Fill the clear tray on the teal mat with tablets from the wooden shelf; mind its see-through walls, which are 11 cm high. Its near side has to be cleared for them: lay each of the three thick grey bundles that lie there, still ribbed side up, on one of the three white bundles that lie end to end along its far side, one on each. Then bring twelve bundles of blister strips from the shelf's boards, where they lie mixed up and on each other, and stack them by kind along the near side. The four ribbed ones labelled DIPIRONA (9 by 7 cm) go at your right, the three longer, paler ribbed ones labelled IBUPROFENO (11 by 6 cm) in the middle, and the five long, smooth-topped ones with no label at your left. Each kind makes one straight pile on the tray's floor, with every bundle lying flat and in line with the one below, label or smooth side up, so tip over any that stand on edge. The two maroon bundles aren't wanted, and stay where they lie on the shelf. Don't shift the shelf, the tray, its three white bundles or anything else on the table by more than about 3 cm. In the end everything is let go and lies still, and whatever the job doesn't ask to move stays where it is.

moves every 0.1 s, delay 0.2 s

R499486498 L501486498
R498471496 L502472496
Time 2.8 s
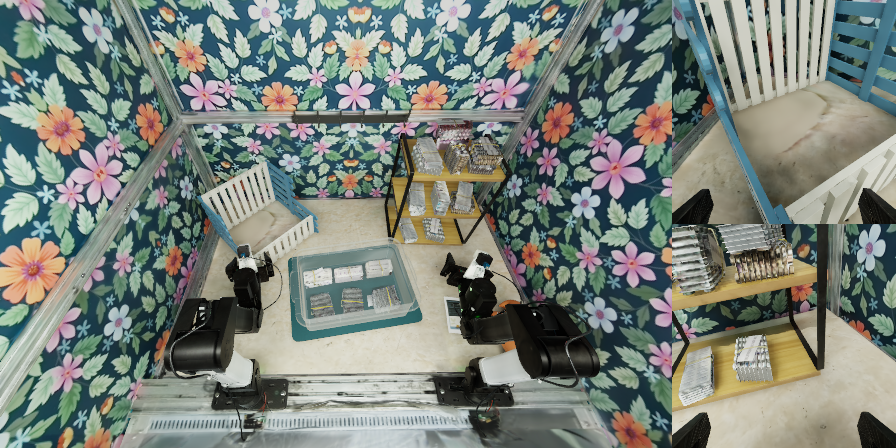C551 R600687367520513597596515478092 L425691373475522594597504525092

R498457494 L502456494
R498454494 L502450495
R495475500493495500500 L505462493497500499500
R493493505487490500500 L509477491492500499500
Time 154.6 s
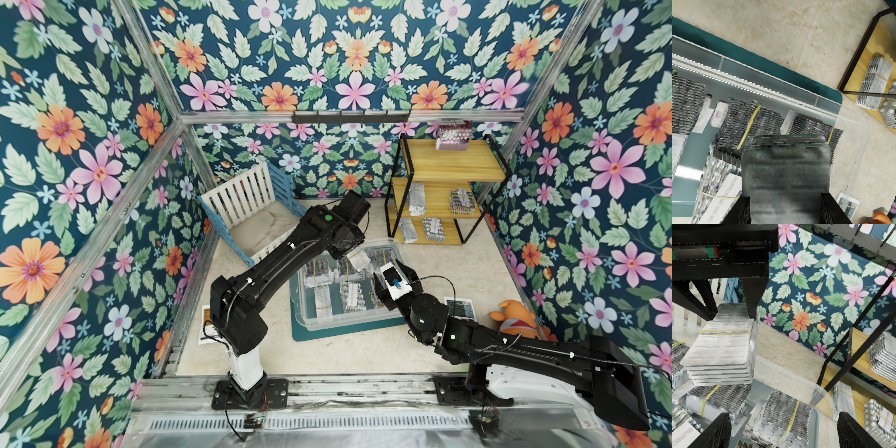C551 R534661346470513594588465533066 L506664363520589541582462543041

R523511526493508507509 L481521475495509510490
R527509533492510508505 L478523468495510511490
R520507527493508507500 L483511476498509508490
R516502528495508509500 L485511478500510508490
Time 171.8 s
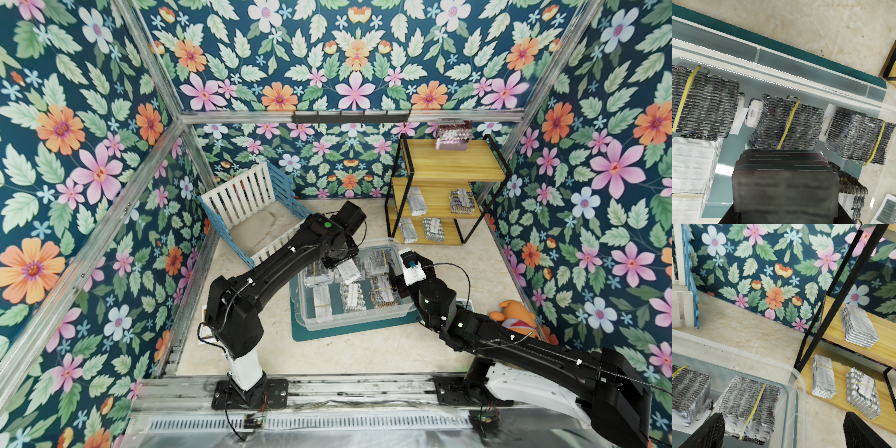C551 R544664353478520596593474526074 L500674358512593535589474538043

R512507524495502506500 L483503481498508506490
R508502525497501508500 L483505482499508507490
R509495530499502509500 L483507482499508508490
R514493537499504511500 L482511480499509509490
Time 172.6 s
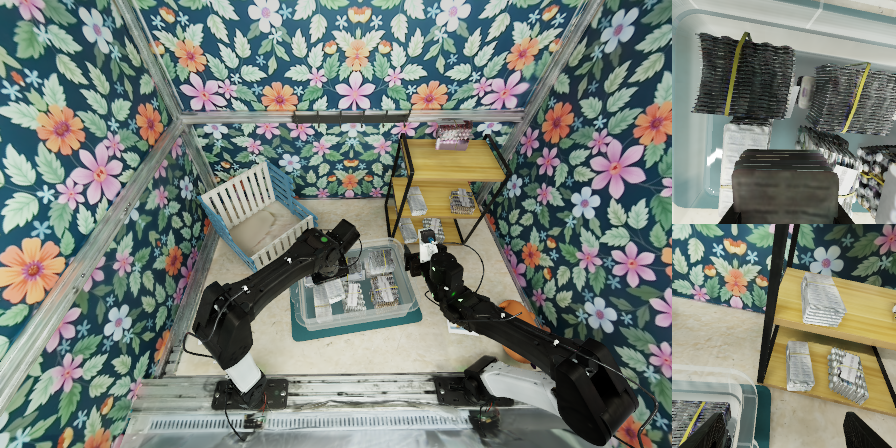C551 R560670370491528596598487512074 L492683348502596527596490527043

R510494532501502508500 L488508491501507505490
R506492531501500507500 L490508494501506504490
R504492531502499506500 L491507496502505503490
R505493532501499505500 L491509496502505503490
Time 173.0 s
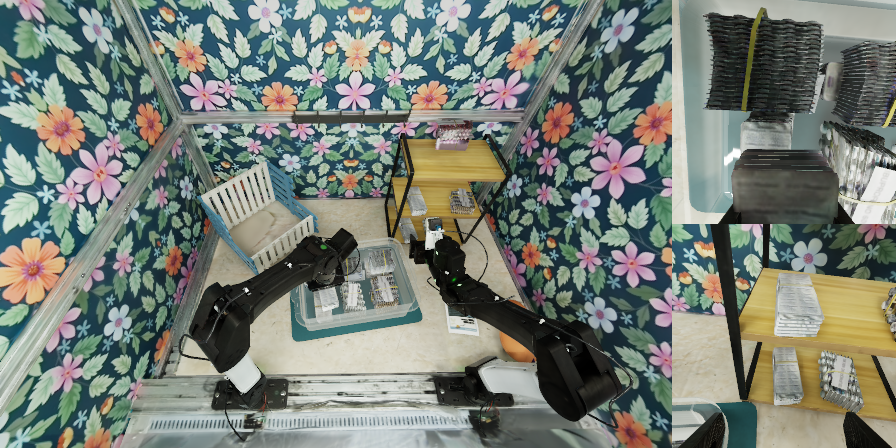C551 R566670380496529596600494506074 L488689345498597525598497521043

R505495529501500505500 L492508497502504503490
R501495523501499504500 L493504498502503502490
R497495520502498503500 L495502500502502501490
R495495518502498502500 L496503500
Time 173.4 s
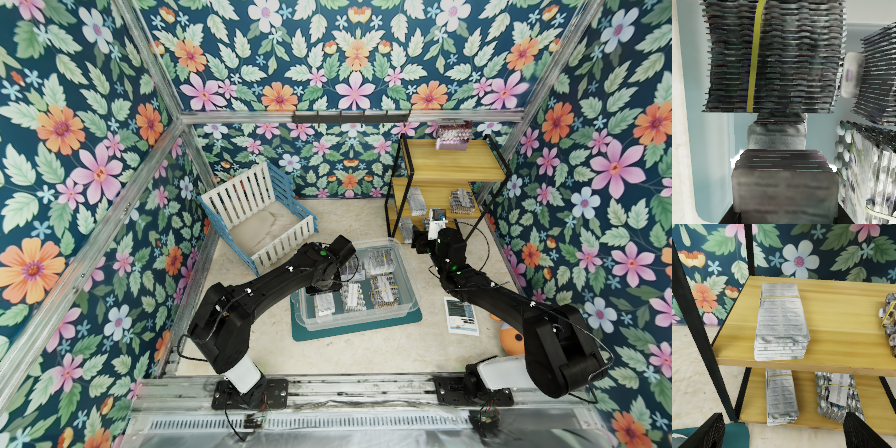C551 R570670388497529596600498503074 L486694344495597525598500518043

R495495516501498501500 L497504499
R496495516 L496505499
R496495515 L497505499
R497498515 L497505500
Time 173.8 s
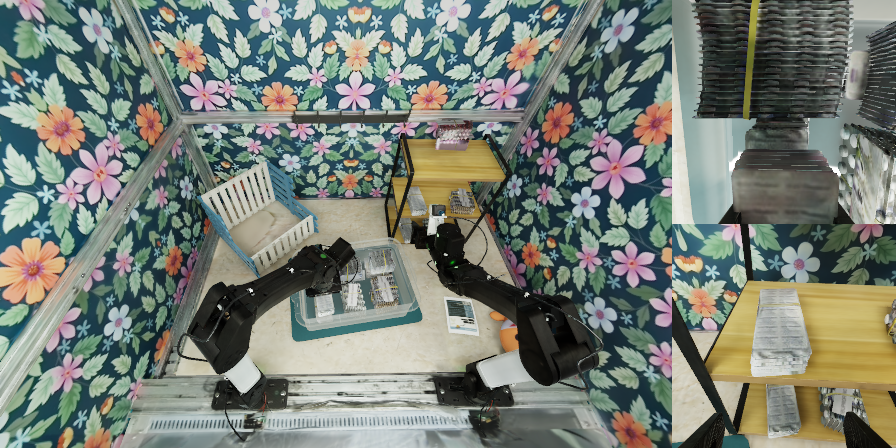C551 R569669392497528596600500503074 L486697344496597525598500517043

R496499514 L497505500
R497499512 L497503499
R496499509 L496501499
R497499507 L496500499
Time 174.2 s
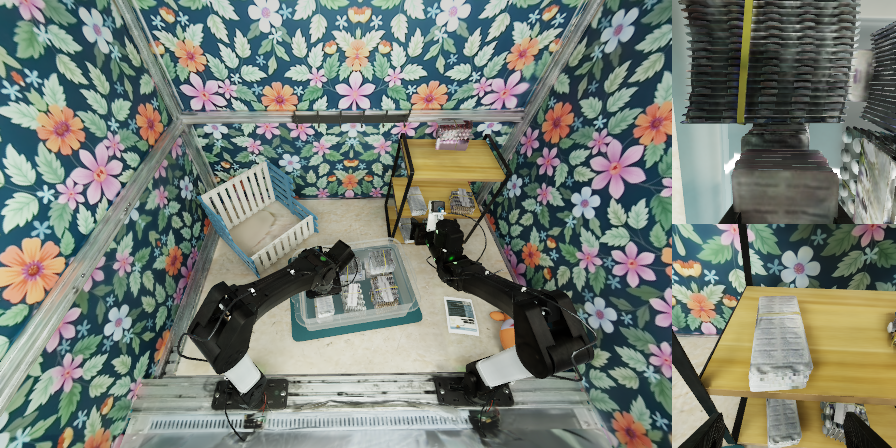C551 R569669394497528596600500503074 L486698345496596526598499517043

R497499507 L495500498
R497499506 L495500498
R497499506 L495500497
R497499505 L495499498
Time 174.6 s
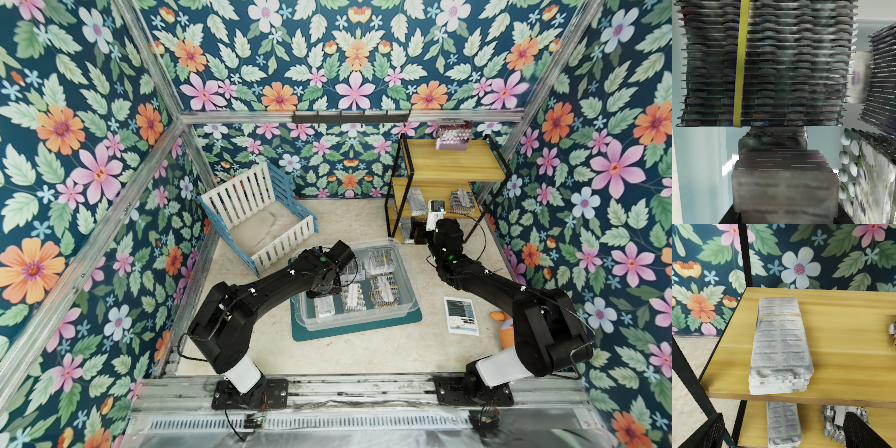C551 R569669395497528596600500504074 L486699345497596527599499517043

R498500503 L496499498
R499500502 L497498498
L498498498
L498498498
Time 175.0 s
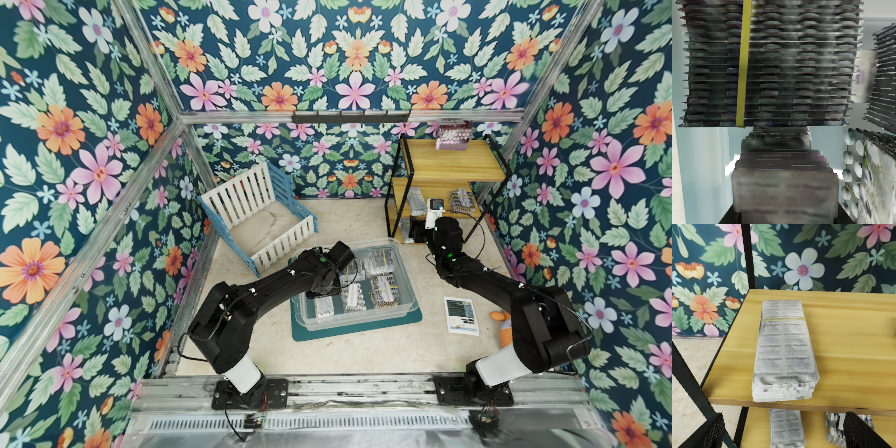C551 R568669396495528596600500505074 L486699345496596527599500516043

L499498499
L500498499
hold
hold
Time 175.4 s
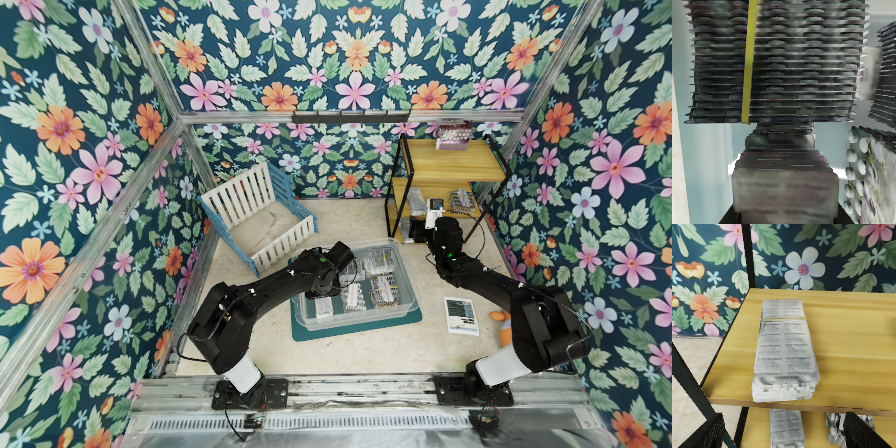C551 R568669396495528596600501505074 L485699344495596526599500516043

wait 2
R500500505500499500500 L500504501
R501501509500498500500 L500508501
R500501516 L501509501
R499502519 L503508503
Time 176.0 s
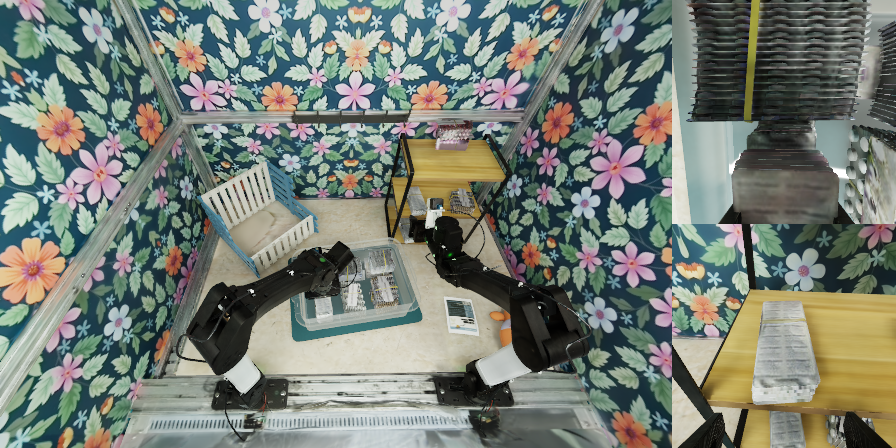C551 R568669398495528596600500505074 L485699343495597526599501516043

R497501521 L504506504
R497501519 L504505504
R498500515 L503504504
R498501512 L503503503
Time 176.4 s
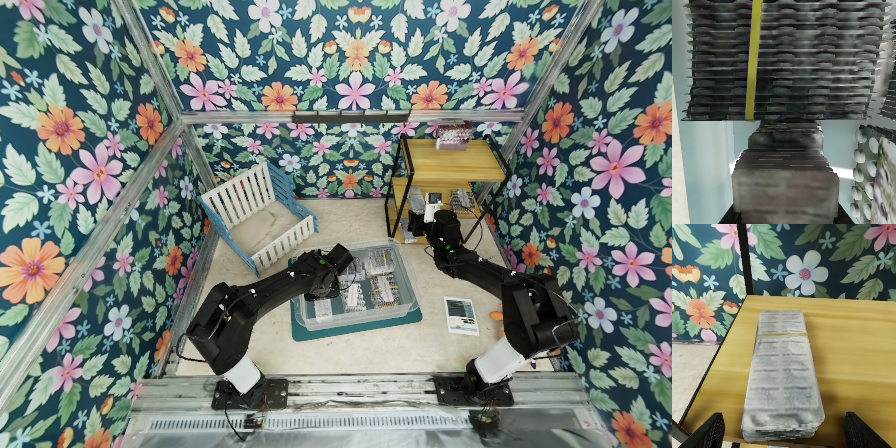C551 R568669405494528596600500506074 L485701343495597526599501516043

R499501509 L503503503
R499502509 L503503502
R499502508 L502503502
R499502507 L501504501
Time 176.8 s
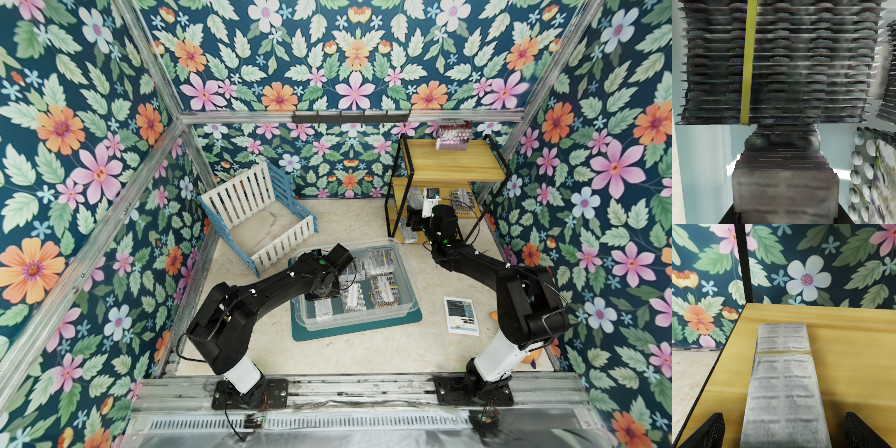C551 R568669408494527596600501506074 L485701344496596527599500516043

R500505504499500500487 L500504500
R500507501499500500487 L500503499
R500507500499500500492 L499502499500500501516
R500506499 L499501500500500500516
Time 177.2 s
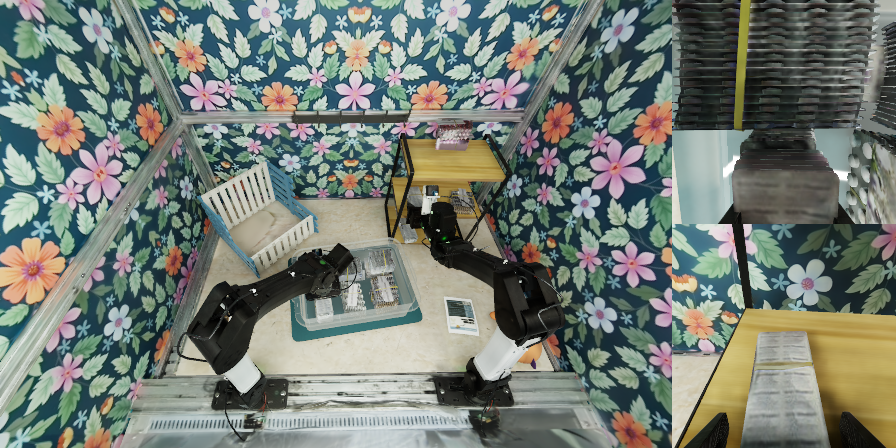C551 R568669410494527596600501506062 L486701344496596527599500516043

R500505499 L499501500500500500511
R500505499
R500506498
R500506498
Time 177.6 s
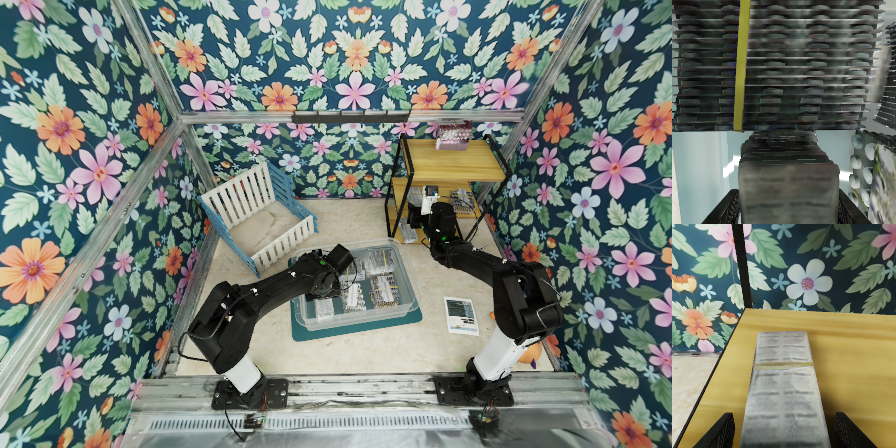C551 R568669411494526596600501506062 L486702344496596527599500516057

R500506498
R500506498
R500506498
R500506498
R500505499
R500503499
hold
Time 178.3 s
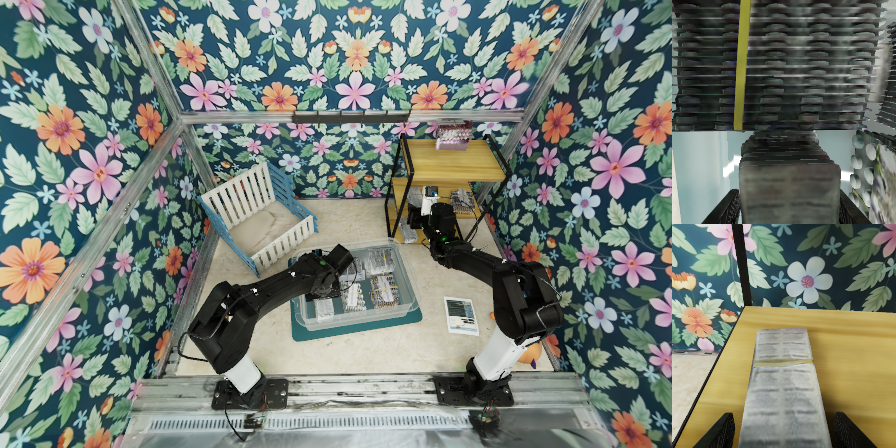C551 R568670410494527596600501506062 L485702344496596527599500516057

hold
hold
hold
hold
